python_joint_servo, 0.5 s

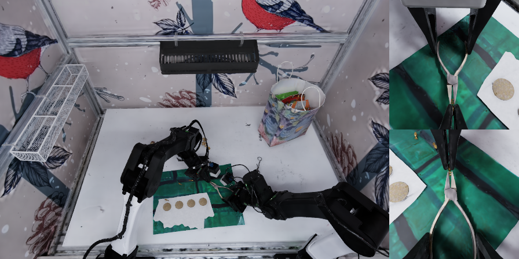R joints 38 88 25 18 -9 -11, 250 -71 18, 43 56 -71, 79 -61 0, 56. L joints -27 130 97 -62 43 100, 308 11 39, -38 -55 -75, -81 58 -2, 4. Camera -123 64 886, 64 0 -77, -2 -100 -1
right.servo_j([0.663, 1.536, 0.429, 0.310, -0.161, -0.191])
right.gripper.move(0.056)
left.servo_j([-0.477, 2.261, 1.696, -1.088, 0.743, 1.744])
left.gripper.move(0.004)

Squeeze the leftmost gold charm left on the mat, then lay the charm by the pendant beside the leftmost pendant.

right.servo_j([0.662, 1.548, 0.426, 0.335, -0.176, -0.198])
right.gripper.move(0.054)
left.servo_j([-0.475, 2.299, 1.678, -1.055, 0.717, 1.741])
left.gripper.move(0.001)
